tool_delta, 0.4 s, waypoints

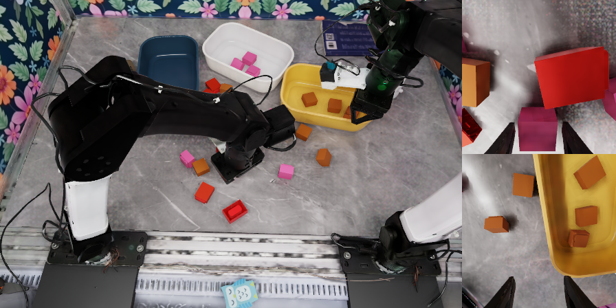R 285 562 416, -6 100 4, 42 -1 91, 51. L 6 673 324, -10 99 14, 81 0 58, 50. Camera 693, 0 88 48, 100 0 0

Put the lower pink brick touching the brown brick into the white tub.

R509437521503510494501 L502500503499500501501
